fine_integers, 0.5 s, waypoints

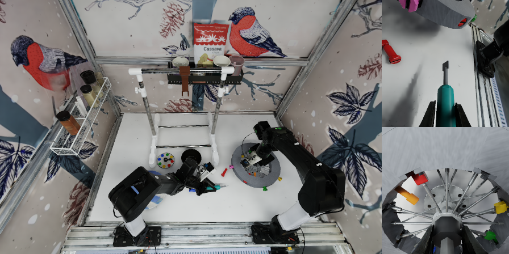R 298 -261 131, 2 0 -100, 87 50 2, 32. L 191 -39 71, -10 -88 -46, -83 -18 52, 21. Camera -93 87 894, 63 -2 -77, -1 -100 1
29814,-26098,13117,15641,27039,191,3203,19130,-3884,7071,18045,-10494,5140,2079

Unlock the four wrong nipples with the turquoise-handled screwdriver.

29738,-26034,13122,15544,27094,190,0,15637,-7737,5217,18661,-12272,9982,0
